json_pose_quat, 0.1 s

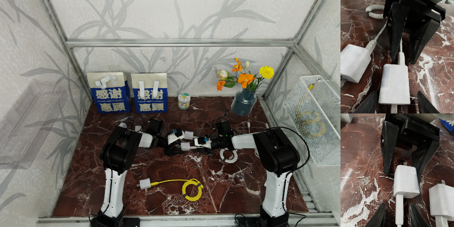R 356 -49 23, 6 87 -48, 97 6 24, 34. L 362 21 17, 1 -88 -48, -99 -8 13, 56. Camera -111 84 875, 63 -1 -77, 0 -100 1
{"right": {"position": [0.356, -0.049, 0.023], "rotation": [0.290, -0.542, -0.669, -0.417], "gripper": 0.034}, "left": {"position": [0.362, 0.021, 0.017], "rotation": [0.384, 0.656, -0.558, 0.334], "gripper": 0.056}}

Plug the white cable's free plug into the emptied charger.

{"right": {"position": [0.361, -0.055, 0.022], "rotation": [0.291, -0.547, -0.663, -0.420], "gripper": 0.036}, "left": {"position": [0.367, 0.021, 0.022], "rotation": [0.383, 0.653, -0.556, 0.344], "gripper": 0.058}}
